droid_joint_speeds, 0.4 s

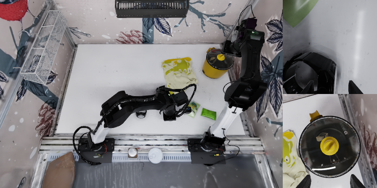R joints -15 115 123 -69 1 0, 469 -434 235, 46 -13 -88, -27 -96 0, 55. L joints -67 120 90 -47 5 22, 159 -114 40, 1 -22 -97, -100 -1 -1, 47. Camera -154 45 931, 46 1 -89, 1 -100 -1

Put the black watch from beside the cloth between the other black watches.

[0.00, 0.00, 0.00, 0.00, 0.00, 0.00, 0.40, 0.00, 0.00, 0.01, -0.01, 0.01, -0.01, 0.48]
